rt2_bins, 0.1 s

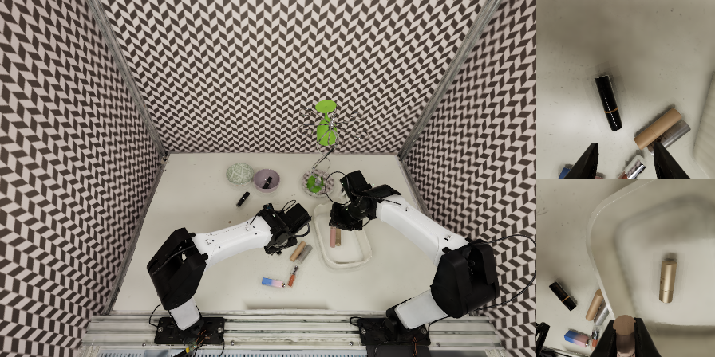R 299 -152 117, 18 28 -94, -15 -94 -31, 17. L 248 34 90, 33 -7 -94, 28 -94 17, 46. Camera -115 70 877, 63 0 -78, 0 -100 0

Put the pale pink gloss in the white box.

0 125 123 125 122 128 129 255 129 127 125 131 128 133 131
